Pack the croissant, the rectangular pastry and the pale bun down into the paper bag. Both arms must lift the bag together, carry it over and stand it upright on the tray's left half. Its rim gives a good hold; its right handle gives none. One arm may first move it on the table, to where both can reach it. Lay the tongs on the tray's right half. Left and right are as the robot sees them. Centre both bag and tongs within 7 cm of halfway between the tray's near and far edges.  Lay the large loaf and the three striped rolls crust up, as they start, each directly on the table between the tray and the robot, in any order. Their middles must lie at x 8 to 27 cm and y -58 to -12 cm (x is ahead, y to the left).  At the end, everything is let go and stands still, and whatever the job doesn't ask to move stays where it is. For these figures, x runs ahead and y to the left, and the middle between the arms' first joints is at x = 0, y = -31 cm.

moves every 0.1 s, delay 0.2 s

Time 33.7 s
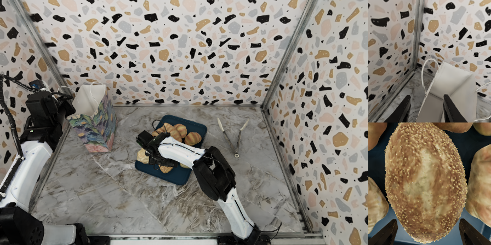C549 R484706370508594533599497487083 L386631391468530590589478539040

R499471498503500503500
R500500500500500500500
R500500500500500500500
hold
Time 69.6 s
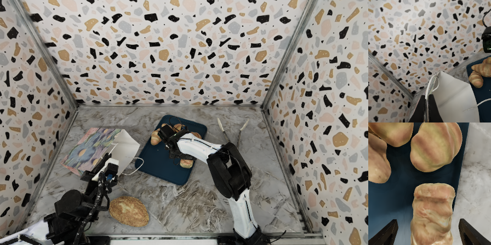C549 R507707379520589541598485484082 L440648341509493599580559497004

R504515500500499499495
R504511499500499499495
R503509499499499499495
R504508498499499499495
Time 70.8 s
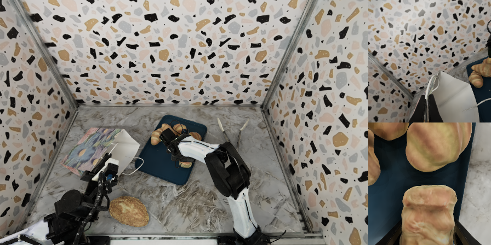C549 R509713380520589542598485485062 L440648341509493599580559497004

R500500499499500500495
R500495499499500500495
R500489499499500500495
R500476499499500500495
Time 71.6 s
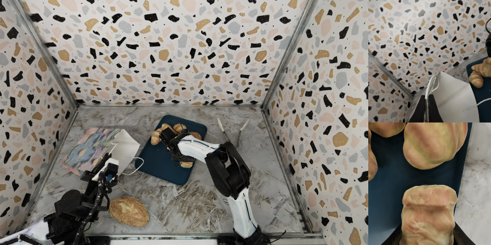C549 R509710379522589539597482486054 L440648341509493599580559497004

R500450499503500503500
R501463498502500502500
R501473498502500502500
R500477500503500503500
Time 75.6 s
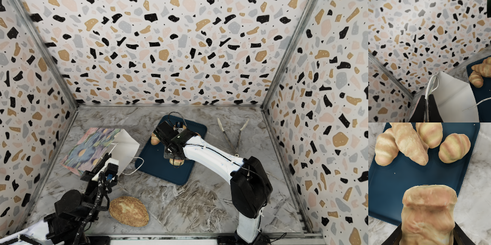C549 R496682366493587549600509499054 L440648341509493599580559497004

R435443466513485541500
R430448470513485542500
R427451473514485544500
R428466488512489536500
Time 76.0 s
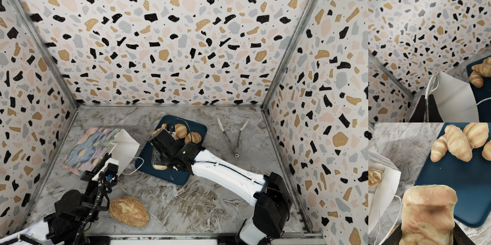C549 R479670354458574553590540516054 L440648341509493599580559497004

R431477502510492529500
R437485515508496522500
R443495519506498516500
R447491518506498514500
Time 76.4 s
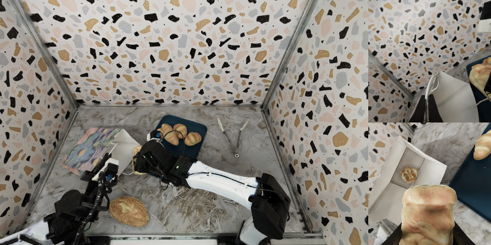C549 R461669349436557551576559528054 L440648341509493599580559497004

R449484518506499514500
R450483517506499513500
R451487515506499512500
R459489512505499510500
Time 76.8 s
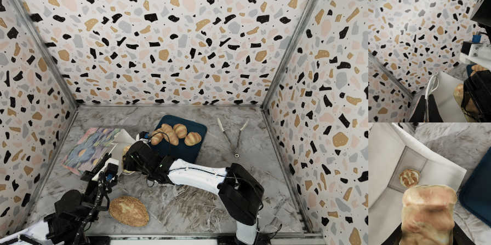C549 R448678356435555551574561528054 L440648341509493599580559497004

R465490511505499509500 L503498499501503498497
R475488506504499508520 L504495498502504496497
R482487503504499507520 L505494498503505495497
R487487500503499507512 L505494498503504495497
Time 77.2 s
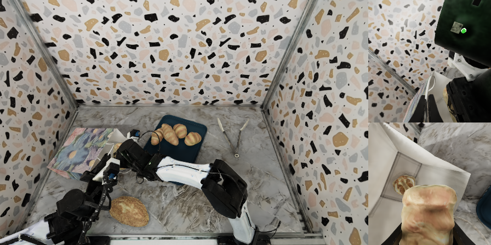C549 R438679360432552552572563529057 L438650342505495600578563499004

R489483499503499507500 L503496498502503497497
R488483499503499507500 L503496498501503497497
R488483498503499507500 L503496499501503498497
R489484498503499507500 L503497499501502498497
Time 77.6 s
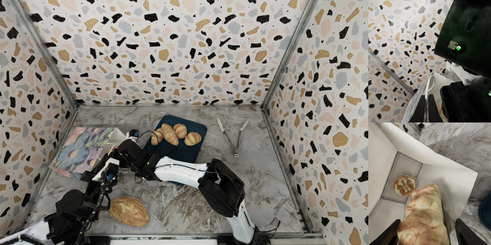C549 R437680360433552553572563529073 L439649342506494600579561499004

R490487498502499506500 L504498499
R491489498502498505500 L504499500
R492491497501498504500 L504501500
R494493496500498503500 L504502500
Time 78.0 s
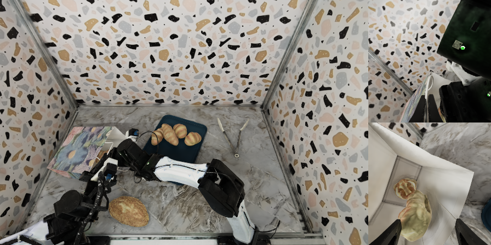C549 R437678361432549555570564530073 L438648341507492599580559499004

R495494496500498502500 L504502500
R495495495 L504502500
R496495496 L503502500
R497496496 L502502501
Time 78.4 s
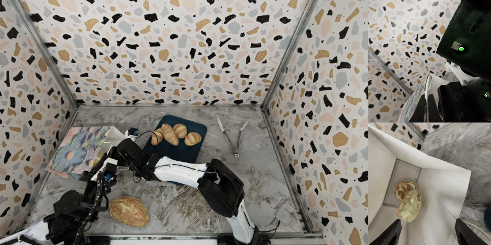C549 R436678362431547555569565530073 L439648341507492599581559499004

R503502501 L497502501
R511510508499503496500 L488504503498493505497
R511510508499503496500 L488506503498493506497
R511509508499503496500 L489506503498493506497
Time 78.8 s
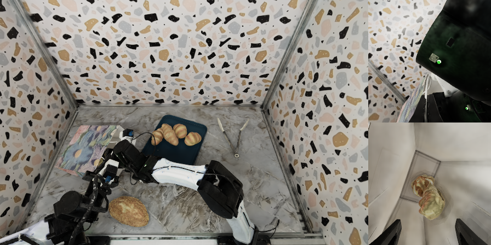C549 R431674357426543551564569534073 L443647340515490598583555493004

R510509507499503496500 L490505502498493505497
R509509504499502496500 L492504502499495504497
R507508501499502496500 L494502501499496503497
R505507500500501497500 L497500500
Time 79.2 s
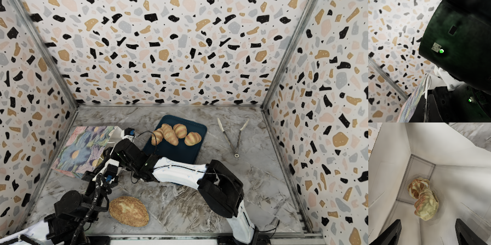C549 R433675359427544552565569533073 L441648341512492599582558495004

R504505500
R502502500
L501498500
R500497500 L501498500
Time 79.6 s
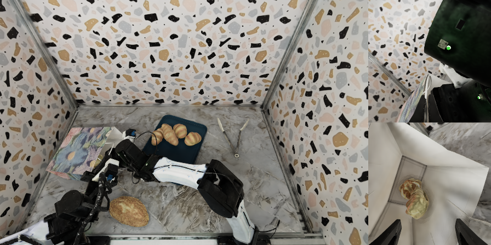C549 R434677359429547552567567532073 L440649341509493599580560497004

R500497500 L501498500
R499497500 L502498499
R504494497 L502498499
R510490495 L501498500500501498497
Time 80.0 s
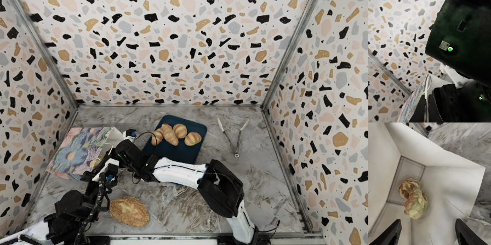C549 R434677359429547552568567532073 L440649341509493599580560497004

R524480488
R536467483 L500497500500501496497
R546454479 L501498499500501496497
R549446478502500504500 L501500500499501497497
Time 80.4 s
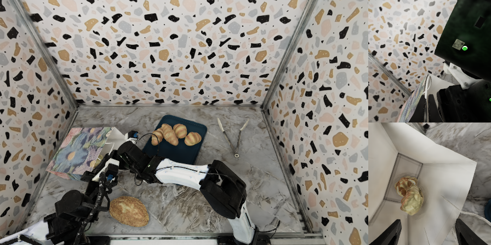C549 R438678357430549552569565531073 L440649341509493599580560497004

R553451486502499500500
R556463494501498495500
R555488518502495484500 L501502500
R553510535502492475500 L501502500
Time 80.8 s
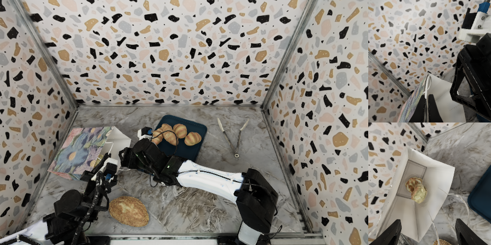C549 R454662352429546554568566533073 L440648341509493599582557497004

R544530546503489469500
R534537549503486467500
R525546547503484468500
R523551546502484469500
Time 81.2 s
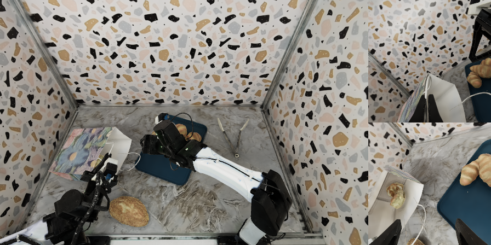C549 R473662367440557557580549535073 L440648341509494599582557496004

R524550546503485472500
R526545548504486474500
R525538545504488478500
R525533543504489481500
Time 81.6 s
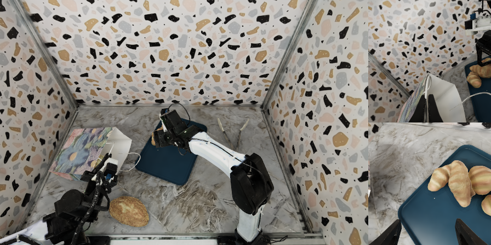C549 R482678384456573553587521544073 L440648341510494599582557496004

R518523531503491486500
R512515523502493490500
R504506512501495494500
R498501506501496498500
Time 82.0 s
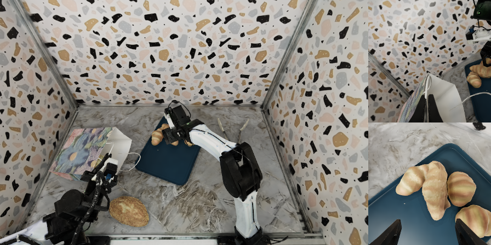C549 R491689396466579552585503552073 L440648341510494599582557496004

R497501503
R497501502
R497501502
R497501502
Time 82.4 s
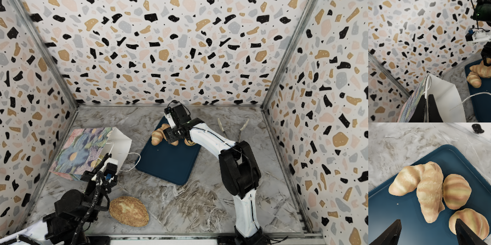C549 R492690398467579552584499555073 L440648341510494599582557496004

R497501502
R498502501
R499502500
hold
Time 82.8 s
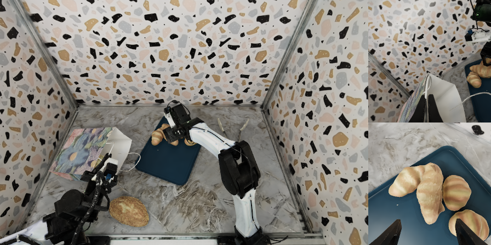C549 R492690399467579552583499555073 L440648341510494599582557496004

hold
hold
hold
R497505502499501500500
